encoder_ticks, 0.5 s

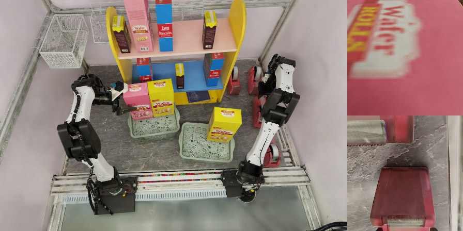R joints -25 135 124 -83 1 -12, 399 -493 82, -7 2 -100, -24 -97 0, 40. L joints 7 102 88 -79 68 95, 335 189 239, 8 -92 -38, -100 -8 -2, 83. Camera -155 24 992, 47 -2 -88, -7 -100 -2
1765,3578,3455,1098,2060,1913,40,2123,3203,3044,1153,2816,3124,83

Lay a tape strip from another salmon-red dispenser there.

1766,3581,3449,1097,2062,1916,40,2123,3203,3044,1153,2816,3124,84
